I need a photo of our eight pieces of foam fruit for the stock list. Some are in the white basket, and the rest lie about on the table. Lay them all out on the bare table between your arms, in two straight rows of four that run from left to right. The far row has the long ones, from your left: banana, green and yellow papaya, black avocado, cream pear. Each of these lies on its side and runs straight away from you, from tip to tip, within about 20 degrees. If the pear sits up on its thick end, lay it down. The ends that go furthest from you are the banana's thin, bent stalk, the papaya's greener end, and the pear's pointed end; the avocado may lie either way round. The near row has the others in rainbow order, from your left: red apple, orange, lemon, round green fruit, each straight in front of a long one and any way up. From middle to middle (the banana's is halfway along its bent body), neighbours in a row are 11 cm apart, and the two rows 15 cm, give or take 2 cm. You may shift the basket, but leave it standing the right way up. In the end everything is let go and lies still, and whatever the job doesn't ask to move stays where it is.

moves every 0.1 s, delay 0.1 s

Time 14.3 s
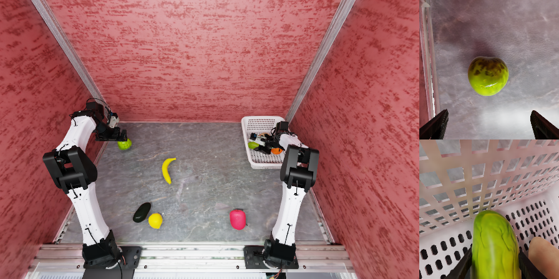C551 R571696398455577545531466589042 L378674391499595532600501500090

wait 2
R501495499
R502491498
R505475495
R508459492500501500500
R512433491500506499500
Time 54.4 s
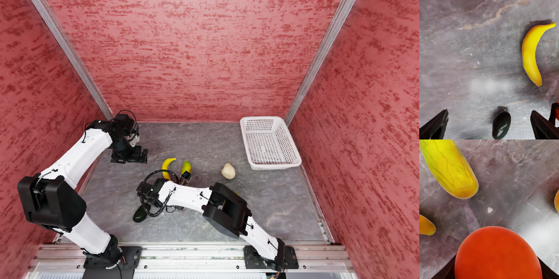C551 R470692323521588542585505448060 L418662348500599511600500500090

R509511497500499493532
R508509497500499494532
R504504497500499497518
R503501498
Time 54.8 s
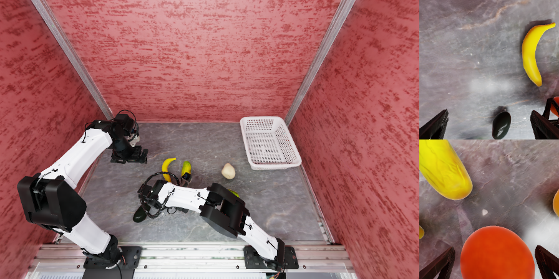C551 R472695323525587543586501449090 L418662348500599511600500500090

R502499499
R500498500
R500498500
R500498500
R500498500
R500498500
R500498500
R499498500
R499498500
R499498500
R499498500
R499498500
R499498500
R499498500
R499498500
R499498500
R499498500
R499498500
R499498500
R499498500
R499498500
R499498500
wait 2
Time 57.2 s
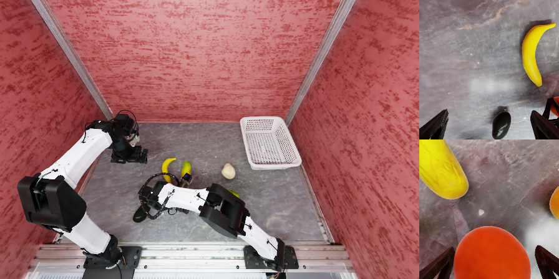C551 R473695322526587543586500449090 L418662348500599511600500500090

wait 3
R500496500
R500492500
R500478500 L501503492501502500500
R499464500 L502505484501503499500
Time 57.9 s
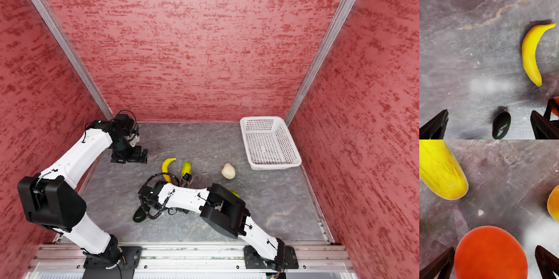C551 R473694322526586543586499449090 L418663348500599510600500500090

R507452497498497500500 L504510463503507499500
R517447493496494499500 L507508452509512497500
R539462483491484496500 L511509442513517496500
R555480477487476494500 L514509442516521495500
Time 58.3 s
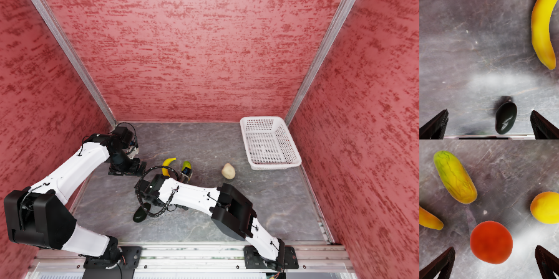C551 R474679321522587544588502452090 L418669333500600508600500495090

R564498473484468492500 L516512445517523495500
R555504477483464495500 L516515445516524495500
R545506480483461498500 L516514450514521496500
R541507480484458500500 L515513454512518497500
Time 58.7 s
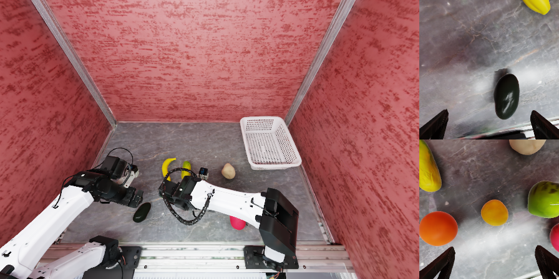C551 R497673312517592536597490478090 L421675310506598520597499474090

R541507479485456501500 L512509468509513497500
R542507478486454502500 L507507476505507498500
R543506477487454502500 L502503488
R545506475488454503500 L501503495
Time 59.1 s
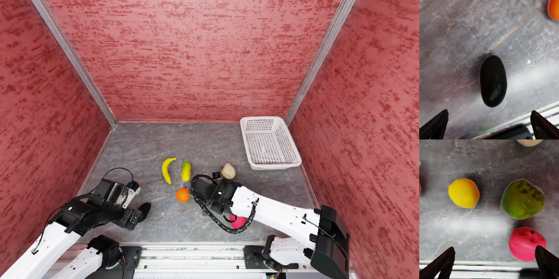C551 R516673304505596526598490517090 L424677298513595529592500460090

R543506475490458503500
R543506474491461502500
R530507478493469501500
R520507482494476500500
